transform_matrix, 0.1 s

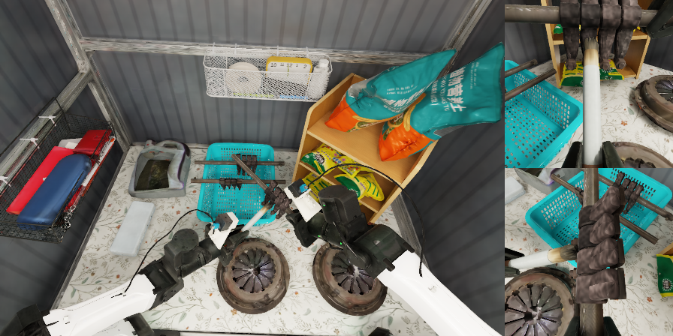R 281 -81 265, 55 52 -65, 68 -73 1, 16. L 261 50 201, 63 -75 -20, -76 -65 1, 15. Camera -47 17 871, 62 2 -78, 6 -100 2
right matrix: 0.473 0.684 0.555 0.281 0.449 -0.729 0.516 -0.081 0.758 0.005 -0.652 0.265; gripper: 0.016
left matrix: 0.143 -0.760 0.634 0.261 -0.146 -0.650 -0.746 0.050 0.979 0.014 -0.204 0.201; gripper: 0.015

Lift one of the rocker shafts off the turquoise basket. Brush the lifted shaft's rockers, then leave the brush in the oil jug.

right gripper: 0.000
left matrix: 0.146 -0.776 0.614 0.249 -0.156 -0.631 -0.760 0.047 0.977 0.015 -0.214 0.197; gripper: 0.000
